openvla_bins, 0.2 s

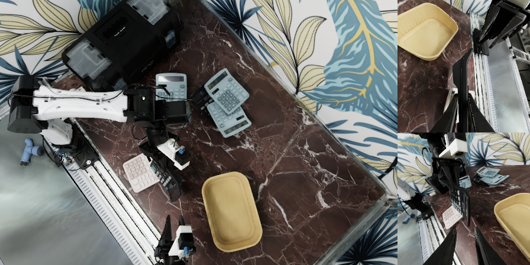R -68 246 702, -7 -82 56, 95 13 30, 32. L -98 101 740, 14 86 49, -70 44 -57, 18. Camera 923, 0 -22 -97

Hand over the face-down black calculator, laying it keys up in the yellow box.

128 128 128 128 128 128 87 128 128 130 115 125 134 0
